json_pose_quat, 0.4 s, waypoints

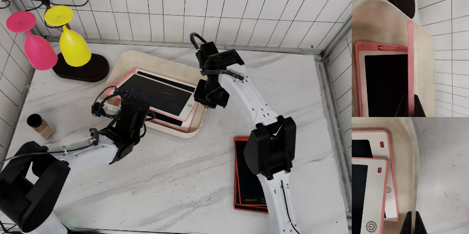R 445 -97 70, 1 7 -100, -29 -96 -7, 3. L 435 150 102, 87 13 -47, 49 -16 86, 5. Camera 14 -3 877, 43 1 -90, 5 -100 1
{"right": {"position": [0.445, -0.097, 0.070], "rotation": [0.034, -0.989, 0.144, 0.001], "gripper": 0.003}, "left": {"position": [0.435, 0.150, 0.102], "rotation": [0.289, 0.632, 0.580, 0.425], "gripper": 0.005}}

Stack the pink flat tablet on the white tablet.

{"right": {"gripper": 0.000}, "left": {"position": [0.394, 0.173, 0.161], "rotation": [0.399, 0.577, 0.541, 0.463], "gripper": 0.000}}
